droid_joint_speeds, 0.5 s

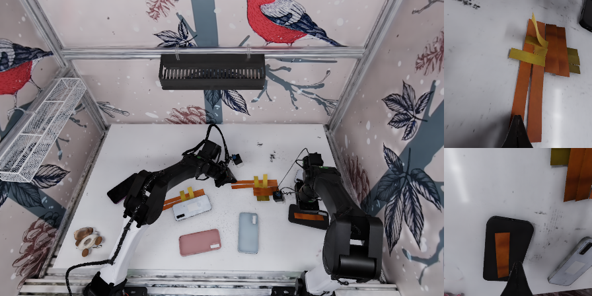R joints -6 91 63 -55 1 -93, 294 -335 73, 10 -1 -99, 99 -4 10, 0. L joints -31 143 112 -28 38 31, 431 -91 16, 1 -73 -69, -96 -20 19, 0. Camera -103 -53 912, 62 1 -78, 0 -100 -1

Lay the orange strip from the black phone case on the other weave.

[-0.20, -0.09, -0.12, 0.05, -0.02, -0.12, 1.00, 0.00, 0.00, 0.00, 0.00, 0.00, 0.00, 1.00]
